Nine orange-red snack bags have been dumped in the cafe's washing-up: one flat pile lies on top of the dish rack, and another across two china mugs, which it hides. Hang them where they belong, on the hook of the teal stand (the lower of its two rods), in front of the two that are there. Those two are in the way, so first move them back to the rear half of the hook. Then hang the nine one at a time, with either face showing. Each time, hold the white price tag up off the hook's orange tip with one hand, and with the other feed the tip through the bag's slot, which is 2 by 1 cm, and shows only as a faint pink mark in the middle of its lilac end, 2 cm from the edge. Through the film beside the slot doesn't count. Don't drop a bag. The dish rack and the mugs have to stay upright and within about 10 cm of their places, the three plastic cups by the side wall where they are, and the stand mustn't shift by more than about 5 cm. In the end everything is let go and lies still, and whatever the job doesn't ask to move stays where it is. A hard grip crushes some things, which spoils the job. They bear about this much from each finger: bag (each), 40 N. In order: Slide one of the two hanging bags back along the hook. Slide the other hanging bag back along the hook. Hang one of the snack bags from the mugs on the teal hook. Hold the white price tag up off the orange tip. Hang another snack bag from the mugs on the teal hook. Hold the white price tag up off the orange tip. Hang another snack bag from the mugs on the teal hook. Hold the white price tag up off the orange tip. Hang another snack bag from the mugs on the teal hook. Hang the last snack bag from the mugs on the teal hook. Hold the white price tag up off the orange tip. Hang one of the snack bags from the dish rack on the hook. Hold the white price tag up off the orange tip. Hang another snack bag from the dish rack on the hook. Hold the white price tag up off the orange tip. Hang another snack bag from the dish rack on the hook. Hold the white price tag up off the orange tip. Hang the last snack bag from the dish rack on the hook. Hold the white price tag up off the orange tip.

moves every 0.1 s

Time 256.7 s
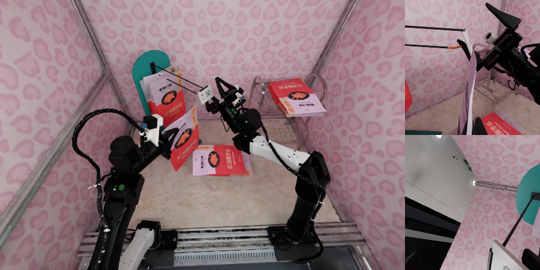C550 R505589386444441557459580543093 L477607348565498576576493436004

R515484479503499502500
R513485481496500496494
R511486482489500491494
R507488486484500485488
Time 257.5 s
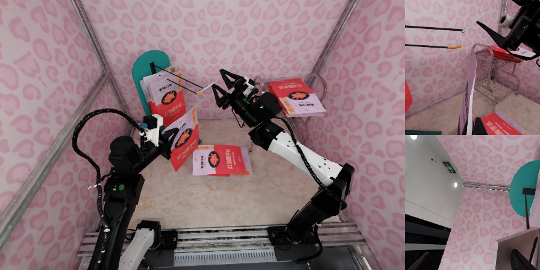C550 R510580381436461566471592527070 L477607348565498576576493436004

R497511498494500492500
R499505495498500495500
R501498493
R502493492
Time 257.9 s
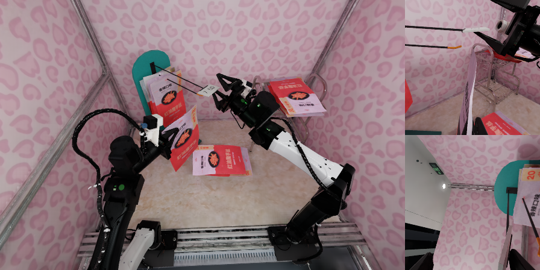C550 R509585383434469569477595521069 L477607348565498576576493436004

R503491491
R503490491
R503489491503500502500
R502492494
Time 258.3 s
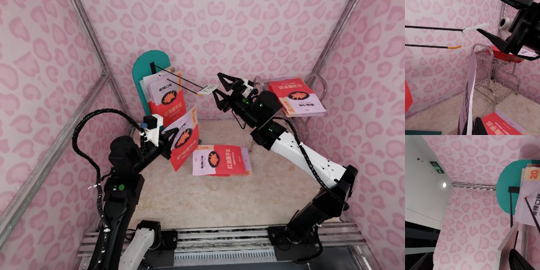C550 R510583380434468568477595523069 L477607348565498576576493436004

R500497498
hold
R500501502
R499502502
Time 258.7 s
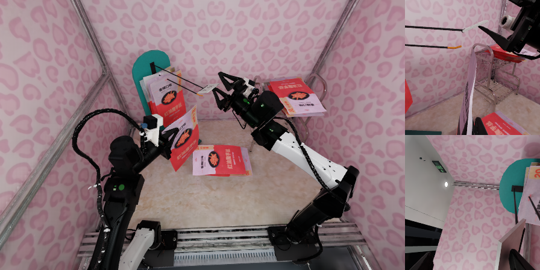C550 R510581380434466567477594524069 L477607348565498576576493436004

R499503502
R499504502
R498505503
R498506503
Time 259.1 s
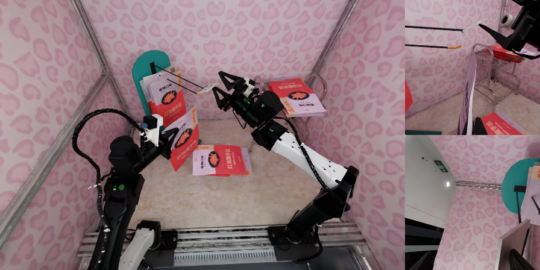C550 R510581379435465567476594525069 L477607348565498576576493436004

R498506503
R498506503
R498506502
R498505502
R498504502
R499502502
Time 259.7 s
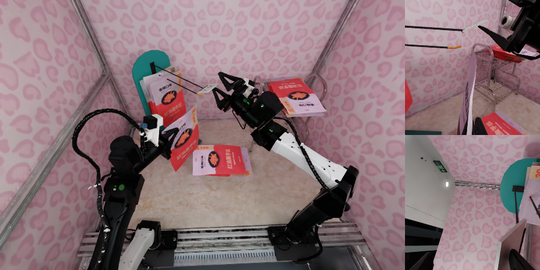C550 R510582380434466567476594525069 L477607348565498576576493436004

R499502502
R499502502
R499502501 L510501511
R499502501 L519501523
R499502501 L520501525
R499502502 L522502531
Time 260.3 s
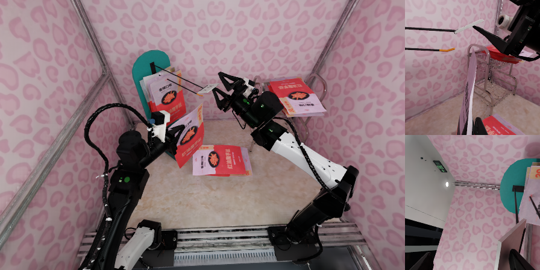C550 R510582380434466567476594525069 L483608353567499574574492433004

R499502501 L520502534500496500500
L517496526502496499500
L519491526503497499500
L520490529504497499500
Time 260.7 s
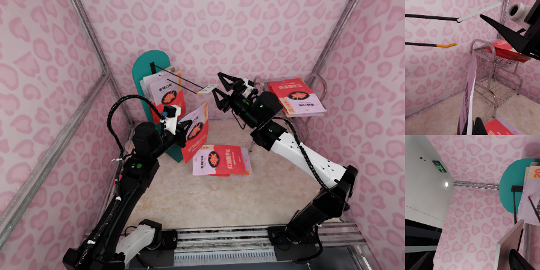C550 R510582380434466567476594524069 L489611363566502575575492435004

L518489526504498499500
L517490526503498499500
L513490523503498499500
L513487521503499498500
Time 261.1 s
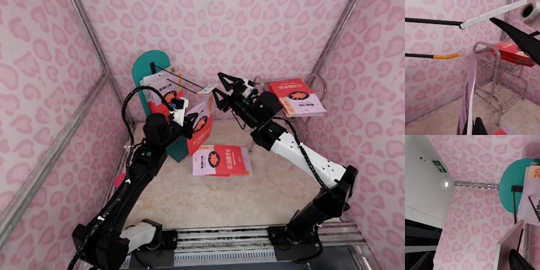C550 R510582380434466567476594524069 L494610372565502576576492435004

L512487517504499498500
L510489513503500499500
L507485514
L505481517
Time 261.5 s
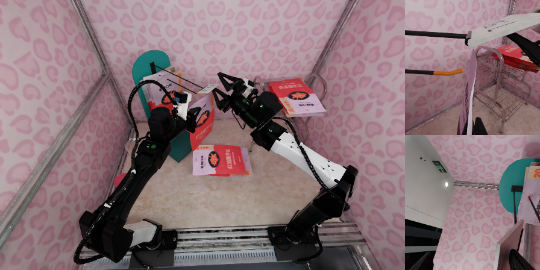C550 R510582380434466567476594524069 L497607378565500576576493436004

L503484512
L502492505
hold
L501502500
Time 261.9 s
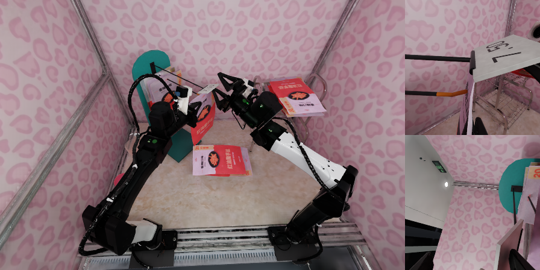C550 R510582380434466567476594524069 L498604380565498576576494435004

L501502500
L501502500
hold
hold
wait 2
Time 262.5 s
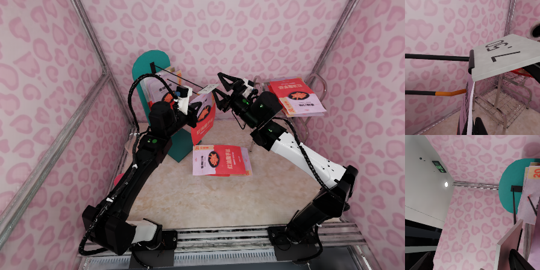C550 R510582380434466567476594524069 L498604380565499576576493435004

hold
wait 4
L500500502
L500501505500499500500
L497501506
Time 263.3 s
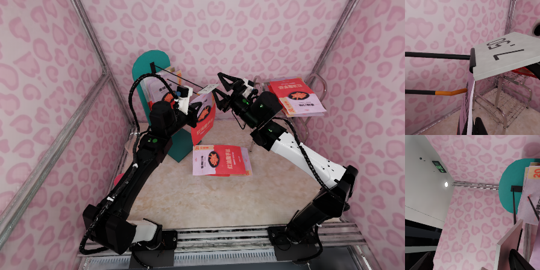C550 R510582380434466567476594524069 L498605380565499576576493435004

L494500506500497500500
L491498506500497500500
L490497505501496499500
L490500507
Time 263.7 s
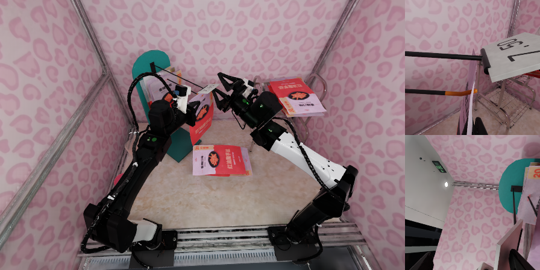C550 R510582380434466567476594524069 L496605382563500578577493437004

L491503508
L492504508
L495504506
L496503505501502499500
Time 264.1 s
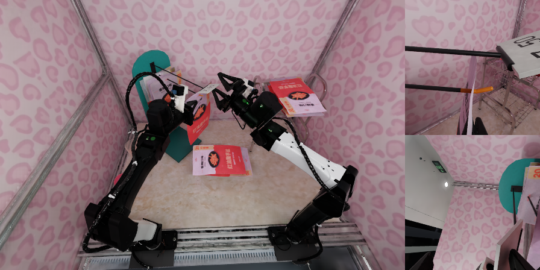C550 R510582380434466567476594524069 L493606384561500579579493439004

L496502505501504499500
L495502505501505499500
L498501504501504499500
L501499500502503499500
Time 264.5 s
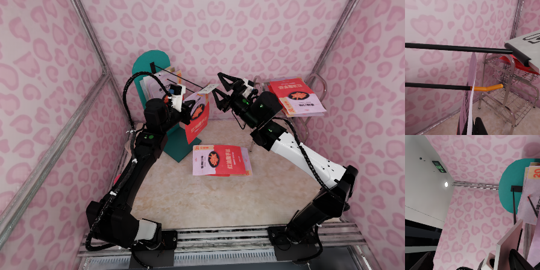C550 R510582380434466567476594524069 L491606386564500577577493436004

L502499499
hold
hold
hold
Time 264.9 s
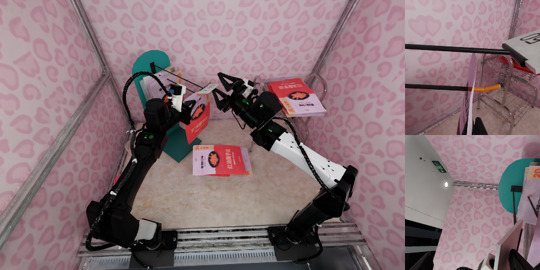C550 R510582380434466567476594524069 L492606385565500576576493436004

hold
hold
L500503501
L500504501
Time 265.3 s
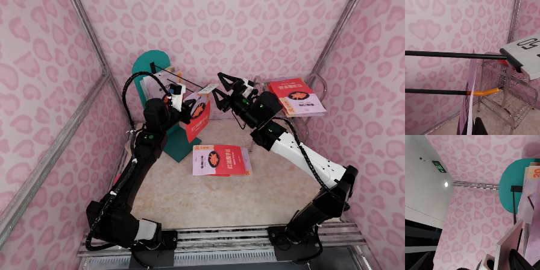C550 R510582380434466567476594524069 L492605385565498576576494435004

L500504501
L489504511
L477504521
L472504526
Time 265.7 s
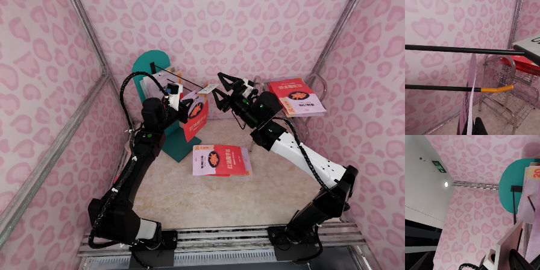C550 R510582380434466567476594524069 L488606389565498576576494435004

L470499527
L470498526
L473498524
L472498524
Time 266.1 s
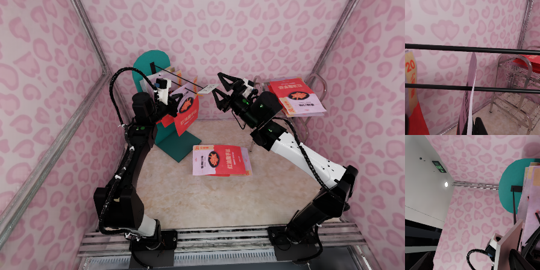C550 R510582380434466567476594524069 L478606397564497577577494436004

L472498524
L477498521
L478498520
L479498518
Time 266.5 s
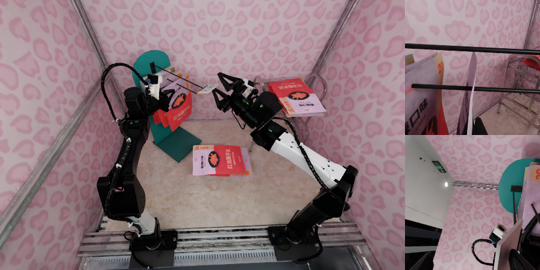C550 R510582380434466567476594524069 L468607406564497577576494436004

L482498515497501500500
L484498513
L488498510
L490498509497501499500
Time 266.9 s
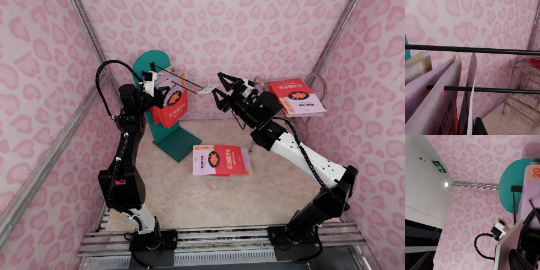C550 R510582380434466567476594524069 L463606411564496577576494436004

L493499505497501499514
L496499502497500499510
L498500501497500500505
L499509502493500499500
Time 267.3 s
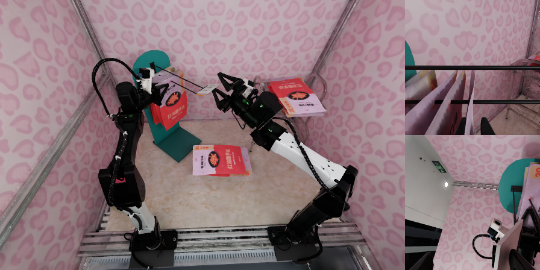C550 R510582380434466567476594524069 L462602411565492576576499435014

L499515503490500499500
L499517504489500499500
L498518504489500499500
L490519492489499499500
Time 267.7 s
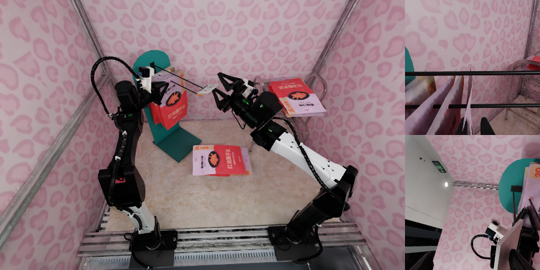C550 R510582380434466567476594524069 L462601411565492575575499434014

L481520480489499498500
L478518472491500499500
L478511462493501499500
L481506458495502499500
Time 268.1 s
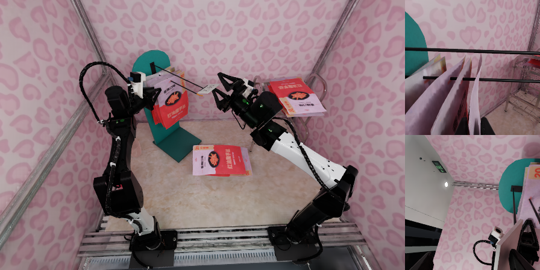C550 R510582380434466567476594524069 L453604404563495577577496437014

L484508460495502499500
L486513460494502496500
L487518460492502494500
L492518470492502494500
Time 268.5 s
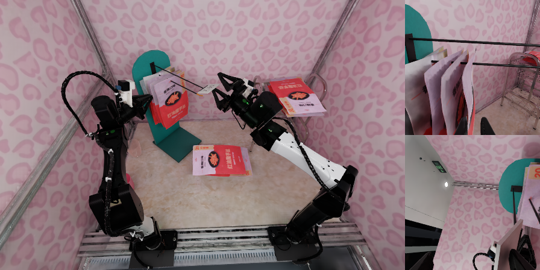C550 R510582380434466567476594524069 L446605392562495578578493438014

L499521472491501490500
L505528473489500486500
L509540471485498481500
L509540472484496478500
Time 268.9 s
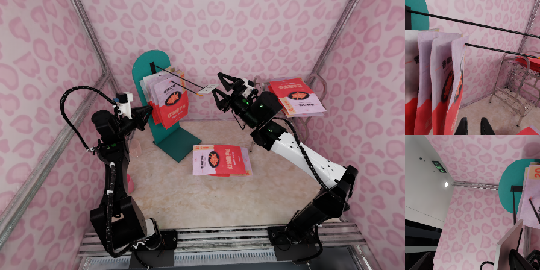C550 R510582380434466567476594524069 L447613383562495579576478439014

L507526482488496483500
L507526484488495482500
L507531484487494480500
L507532487488495483500
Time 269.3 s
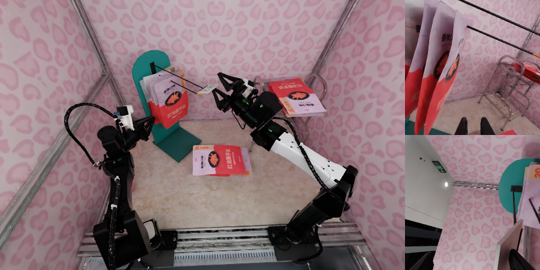C550 R510582380434466567476594524069 L448621376557493582573459445014

L508532486487495482500
L508532485487494480500
L507531488488495484500
L509533487487495482500
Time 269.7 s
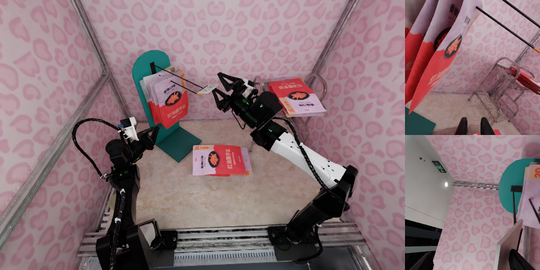C550 R510582380434466567476594524069 L451629372553492585568444452014

L509535488486494480500
L514546485483493477500
L515548485482492475500
L515546488482491475500
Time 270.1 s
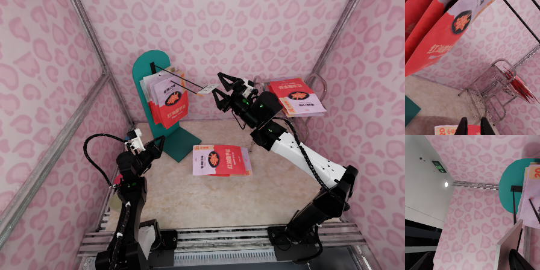C550 R510582380434466567476594524069 L457639366549493587556426463014

L514547491482490475500
L514548493482490475522
L514549495482489475522
L506537498486490482512
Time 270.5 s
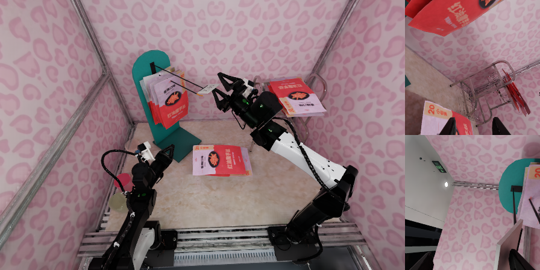C550 R510582380434466567476594524069 L465653363544497590538410479035

L505534498487489482500
L507534496488489481500
L507532495490491485500
L507534496489492486500
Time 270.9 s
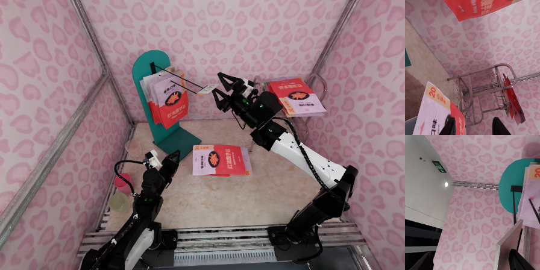C550 R510582380434466567476594524069 L470660361540500591525404489036

L503530498490490486500
L506531496490492486500
L504527496491493489500
L499522497493493491500
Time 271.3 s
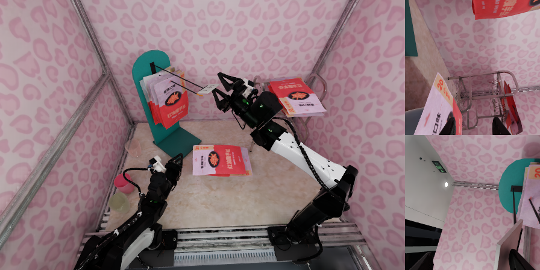C550 R510582380434466567476594524069 L472667360534503594513401499036

L500520497494494492500
L502522495493495494500
L502523495493496495500
L501520495494496496500
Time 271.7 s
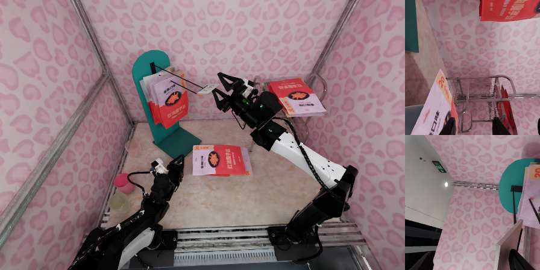C550 R510582380434466567476594524069 L474669360531504595505400502036

L500522496494497496500
L501523495494497496500
L501521495494498497500
L500518494495498499500
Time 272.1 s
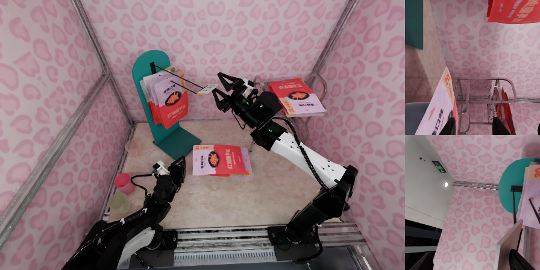C550 R510582380434466567476594524069 L475672360530505595500400505036

L499514495496498500500
L498515495497499501500
L498515495497499501500
L499516495496499502500
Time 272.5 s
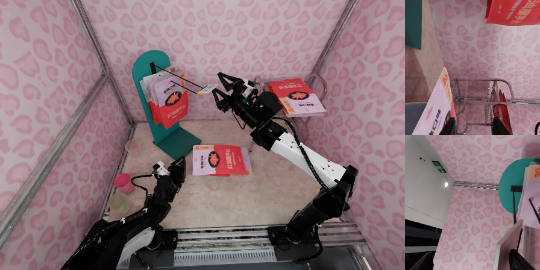C550 R510582380434466567476594524069 L474672360529504596499400505036

L499516496496499502500
L499514496496500502500
L499511498497500502500
L499506499
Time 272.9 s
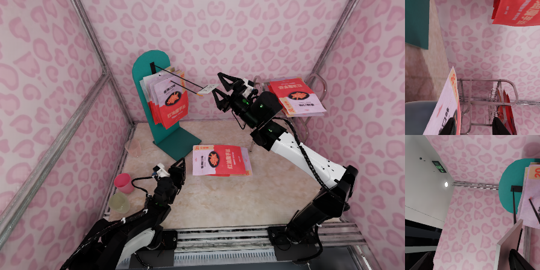C550 R510582380434466568476594524069 L474675359529507596500400507036

L500504500
L500503500
L500503500
L500502500
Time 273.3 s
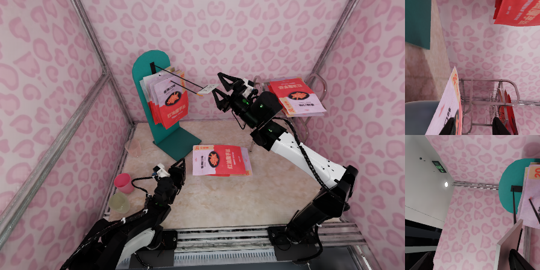C550 R510582380434466568476594524069 L474675359529508596500400508036

hold
hold
hold
hold
hold
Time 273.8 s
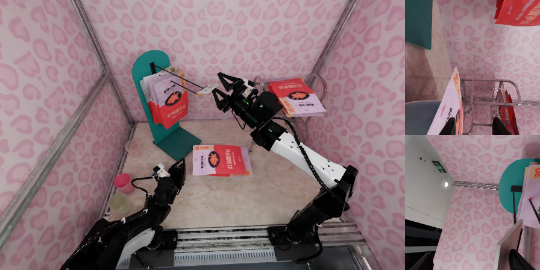C550 R510582380434466568476594524069 L474676359529508595500400508036

L502505500500500500512
L504511500500500500512
L506515500500500500507
L506511500
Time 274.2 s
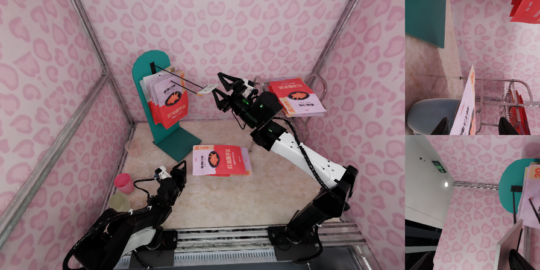C550 R510582380434466568476594524069 L475683358529515595504401514047

L506502502505499497500
L505499502506499496500
L506497502507499496500
L505498502507498495500
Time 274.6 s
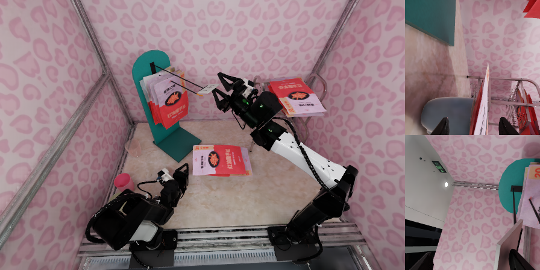C550 R510582380434466568476594524069 L477690358529517594506401516047

L513492505507498495500
L518485507507498495500
L519478509508498494500
L517478511507497494500
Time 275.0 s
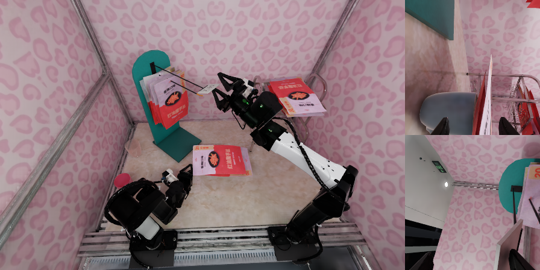C550 R510582380434466568476594524069 L483690359530515594506401514047

L514485510505497495500
L512489508504498496500
L511490508503498496500
L511489507503498496500
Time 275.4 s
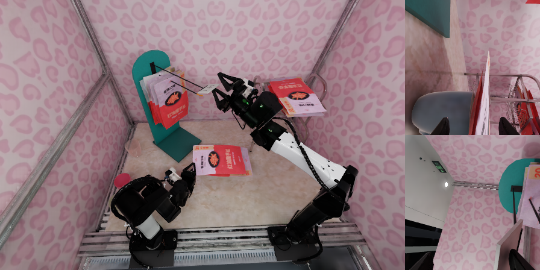C550 R510582380434466568476594524069 L486690360529513595505401512047

L511489507503498496500
L508491506502498496500
L505494505502498497500
L503494504502499497500
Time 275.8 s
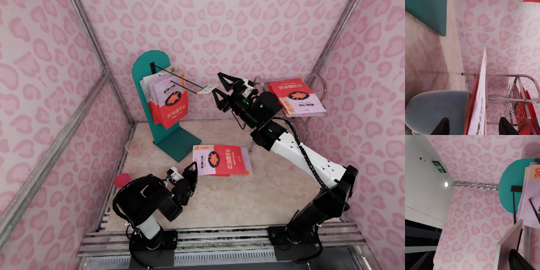C550 R510582380434466568476594524069 L488689361529512595504401512047

L503495503503499497500
L503494503504499496494
L503494502504499496494
L503493502504499496488
